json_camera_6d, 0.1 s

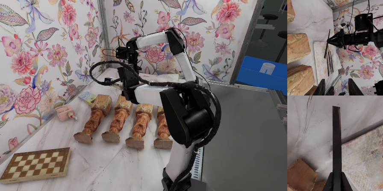R -73 -98 1100, -4 84 55, 79 -31 53, 13. L -65 -63 824, -8 -25 97, 20 -95 -23, 38. Camera 675, -1 -80 -59
{"right": {"position": [-0.073, -0.098, 1.100], "rotation": [-0.614, -0.453, 0.646, 0.788, -0.310, 0.532], "gripper": 0.013}, "left": {"position": [-0.065, -0.063, 0.824], "rotation": [-0.977, -0.173, -0.124, 0.198, -0.953, -0.230], "gripper": 0.038}}

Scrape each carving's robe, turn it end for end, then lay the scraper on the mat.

{"right": {"position": [-0.067, -0.113, 1.037], "rotation": [-0.784, -0.447, 0.430, 0.583, -0.297, 0.756], "gripper": 0.000}, "left": {"position": [-0.065, -0.062, 0.824], "rotation": [-0.977, -0.173, -0.124, 0.198, -0.953, -0.230], "gripper": 0.038}}
